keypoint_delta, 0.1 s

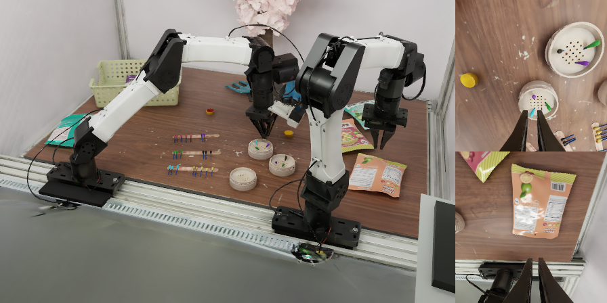R 370 688 1058, 1 100 4, 95 1 -30, 11. L 105 761 1226, 10 99 -3, -46 2 -89, 13. Camera 828, 0 56 83, 100 0 0

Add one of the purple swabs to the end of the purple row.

R500500500495500502504500499 L503504498501499495506498502
